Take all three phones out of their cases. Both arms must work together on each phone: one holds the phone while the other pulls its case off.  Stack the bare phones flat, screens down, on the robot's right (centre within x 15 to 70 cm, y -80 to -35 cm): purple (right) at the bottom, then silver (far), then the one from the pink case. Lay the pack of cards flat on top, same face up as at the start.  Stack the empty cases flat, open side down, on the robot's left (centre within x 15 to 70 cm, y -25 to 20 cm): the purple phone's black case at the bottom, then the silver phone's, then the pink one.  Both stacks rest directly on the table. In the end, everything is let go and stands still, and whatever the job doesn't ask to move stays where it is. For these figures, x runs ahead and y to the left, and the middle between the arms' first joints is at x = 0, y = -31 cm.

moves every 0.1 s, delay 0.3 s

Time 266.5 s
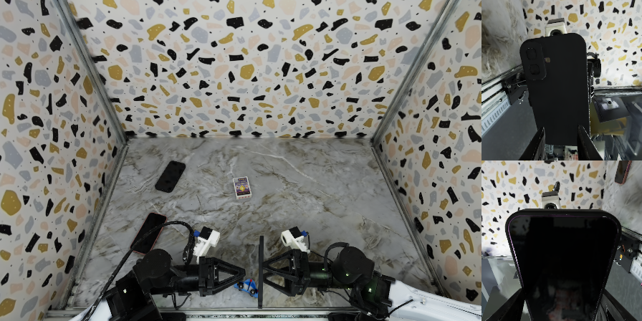C549 R513657303400501505500600495074 L503657301599507509508400495029

R498493498503499501490 L500491493502505493500
R498493499 L500494496502503494500
R498493499 L500496498502502495500
R498493499 L500497498502502496500
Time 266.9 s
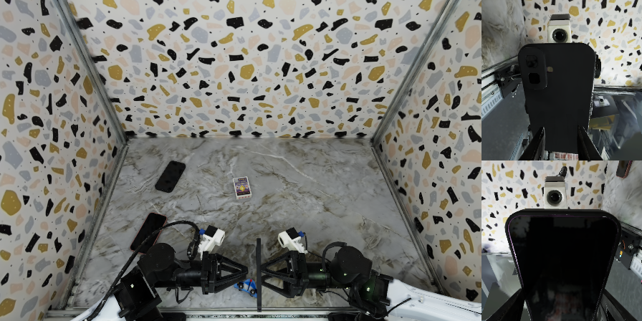C549 R512657301400501502501600496074 L504656301600505502505400503029

R498495499 L500496499502501497500
L500495499502501497500
R499502501 L500497500
R500502501
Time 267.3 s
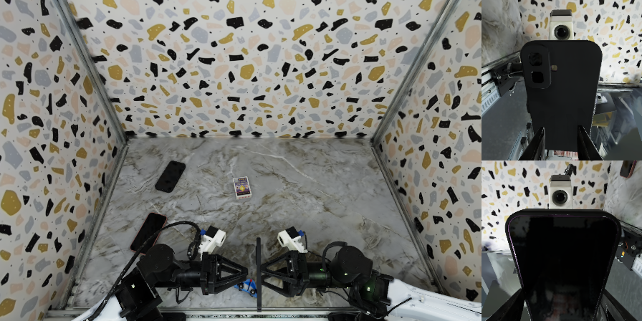C549 R512655301400500502500600498074 L504656300600503501503400503029

hold
hold
hold
hold
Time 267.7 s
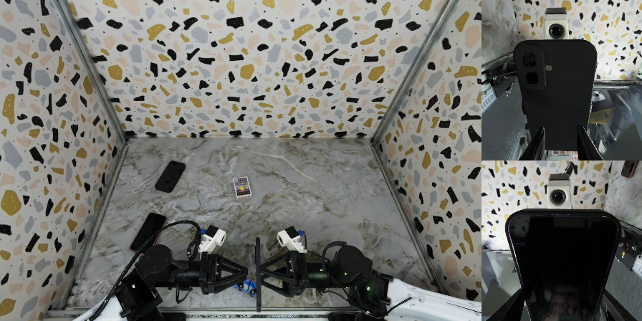C549 R512655301400500501500600499074 L504655300600500500500400501029

L504502500
L507503500
L510503501
L510502501
L508499502
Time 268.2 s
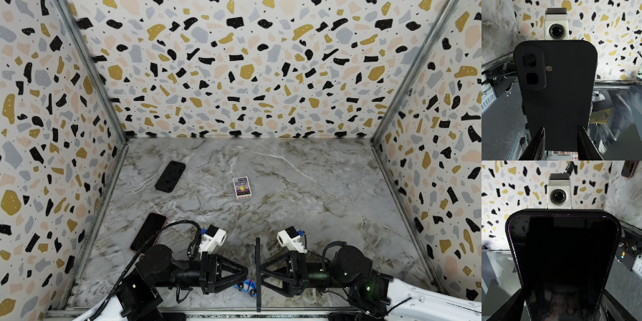C549 R512655301400500501500600499074 L505655300600500499500400501029

L508498502502498498500
L508497502502498498500
L508498501502498498500
L505498501502498499500
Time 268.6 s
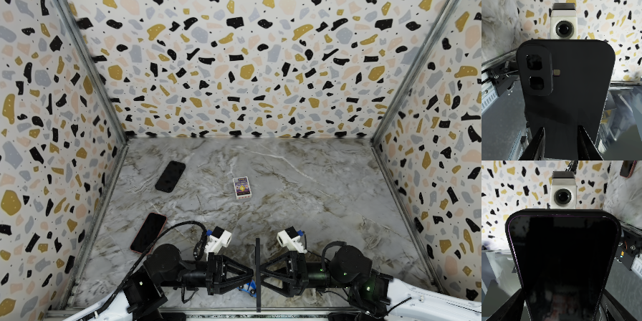C549 R512656301400500501500600498074 L508657300600502498502400502029

L502496501502498498500
L501497502
L500497502
L501497501
